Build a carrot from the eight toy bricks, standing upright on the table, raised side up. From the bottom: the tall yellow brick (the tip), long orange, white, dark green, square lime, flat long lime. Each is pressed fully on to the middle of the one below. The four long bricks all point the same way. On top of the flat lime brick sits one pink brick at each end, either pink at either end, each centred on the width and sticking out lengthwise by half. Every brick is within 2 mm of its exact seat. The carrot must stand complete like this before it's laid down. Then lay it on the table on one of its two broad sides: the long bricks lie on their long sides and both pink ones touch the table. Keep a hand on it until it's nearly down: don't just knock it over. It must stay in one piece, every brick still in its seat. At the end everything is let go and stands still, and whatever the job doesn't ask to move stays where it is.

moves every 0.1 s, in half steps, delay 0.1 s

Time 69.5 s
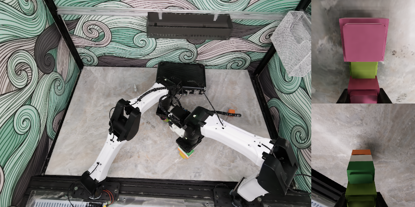C557 R533695319501600498576501565031 L510715370498600498475498403031

R518542484487500485500 L484546486491500511500
R520542485487500485500 L484546486491500511500
R521542483487500485500 L491528491495500506500
R521542483487500485500 L495512496498500504500
R521542483487500485500 L497502501500500500500
R521542483487500485500 L497500501
R515532487490500489500
R513526490491500490500
R510520491494500493500
R507516494496500494500
R506510496497500497500
R503506497
R500500500500500500500
R499500502
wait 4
R500500500500500500530 L500500500500500500530
R500500500500500500530 L500500500500500500530
R500500500500500500517 L500500500500500500517
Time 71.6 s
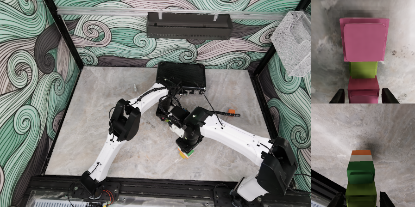C557 R533695319501600498576501565060 L510715370498600498475498403060

hold
L498486499
L498472499
L500450500
L499430502
L495430491500498496500
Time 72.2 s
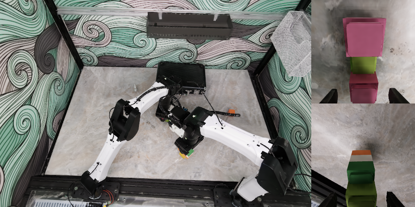C557 R533695319501600498576501565060 L511709371500600500475500403060

L483446475494494495500
L474460456489486486500
L475444454491478472500
L483430460499472458500
L492428479506468448500
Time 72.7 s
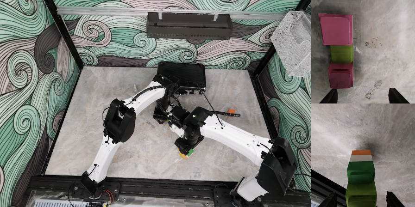C557 R533695319501600498576501565060 L506705361506599490482491402060

L498438486508466447500
L504450486508468447500
L506456485510468448500
L508456488510470448500
L508450492514470449500
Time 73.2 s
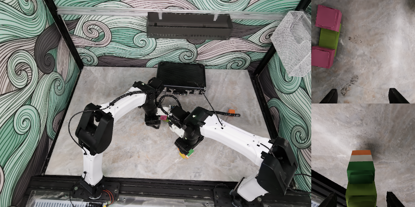C557 R533695319501600498576501565060 L501701351532595494501493400060

L508448497516470448500
L506450496516470450500
L506450496517472451500
R500486500 L506450501519472452500
R500472500 L506450501518474453500
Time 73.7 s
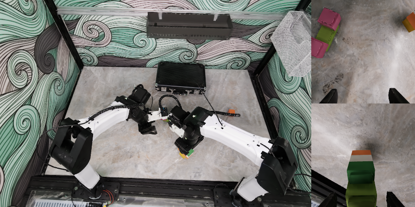C557 R533695319501600498576501565060 L497698344553585504518494402060

R499450502 L504450502520474454500
R498432504 L504448502522474455500
R495430515500496500500 L502450501524474456500
R498438525499492497500 L501448503524474456500
R487476569495474496500 L500446504526474457500
